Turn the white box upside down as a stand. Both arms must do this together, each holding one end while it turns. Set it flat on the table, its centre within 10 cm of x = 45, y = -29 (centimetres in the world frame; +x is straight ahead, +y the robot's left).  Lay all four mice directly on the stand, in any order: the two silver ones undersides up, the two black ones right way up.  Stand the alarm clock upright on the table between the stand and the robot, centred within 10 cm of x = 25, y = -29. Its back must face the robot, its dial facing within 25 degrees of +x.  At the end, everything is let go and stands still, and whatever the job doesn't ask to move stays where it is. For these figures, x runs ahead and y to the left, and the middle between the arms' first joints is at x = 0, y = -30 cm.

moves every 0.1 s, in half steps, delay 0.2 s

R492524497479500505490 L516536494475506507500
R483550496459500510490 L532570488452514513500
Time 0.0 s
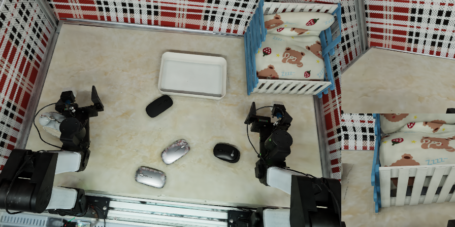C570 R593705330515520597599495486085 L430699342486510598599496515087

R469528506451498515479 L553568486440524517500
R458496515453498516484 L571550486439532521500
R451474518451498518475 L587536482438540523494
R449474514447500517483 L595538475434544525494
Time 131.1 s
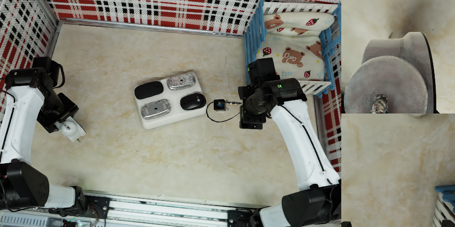C570 R569690318497598517501483598076 L428694308495599491576510565054

L622462492507622497490
L622464496508622498490
L624472500509624497490
L627476502511626498490
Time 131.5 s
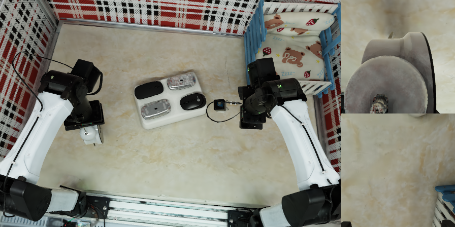C570 R569690318497598517501483598076 L449690305493600495599508507054

L633490504510630500490
L641502510510632500490
L650512511510636500490
L658516514512638496490
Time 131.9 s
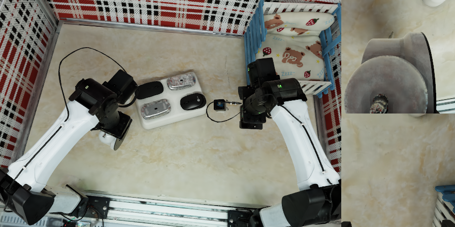C570 R569690318497598517501483598076 L469689301492600501583507444054

L663524513516636494490
L668530514517634492490
L651542514516610491490
L633550514514586490490
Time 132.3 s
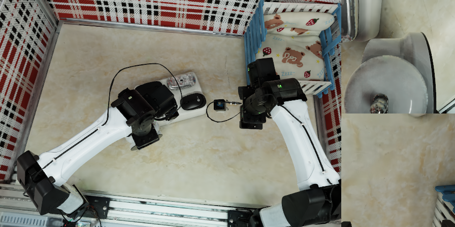C570 R569690318497598517501483598076 L493696299495600507522508403054

L590550514511554491490
L557546512507532493490
L529536510506518495490
L518528510504510498490
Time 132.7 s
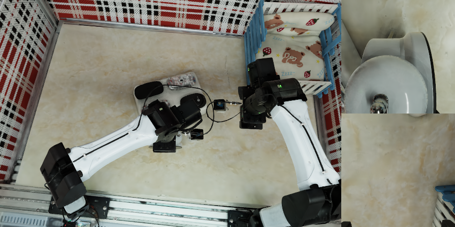C570 R569690318497598517501483598076 L504703299499600510495510401054

L518518510502508497534
L520512509503506495534
L519512508502504497529
L514510505
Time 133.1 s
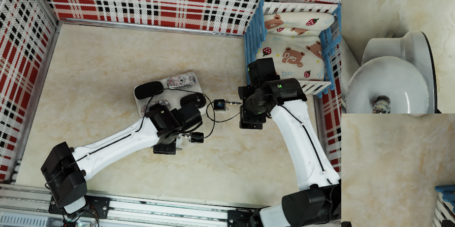C570 R569690318497598517501483598076 L504706300499599511493511401085

L508504498499504502500
L500498493495504504500
L492470487493504507500
L490442483492504509500
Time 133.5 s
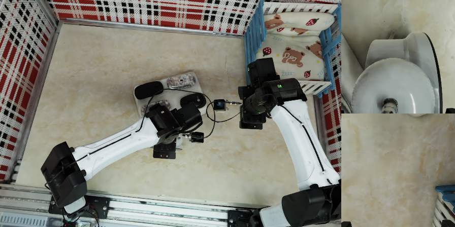C570 R569690318497598517501483598076 L504706300498599511492511401086

L501408491495504504500
L511394495498504499500
L517414500501504496500
L519442501499504497500
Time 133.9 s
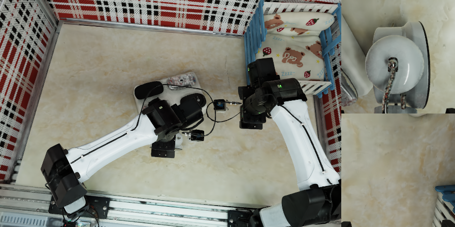C570 R569690318497598517501483598076 L504692299499599511492511401086

L514482497
L511502498495504504500
L509512497495504504500
L513510499
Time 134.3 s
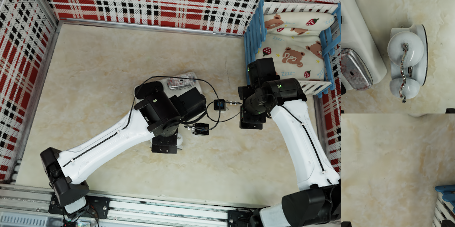C570 R569690318497598517501483598076 L504684300500599513492513401086

L516510501
L518510502
L516508501
L512502501
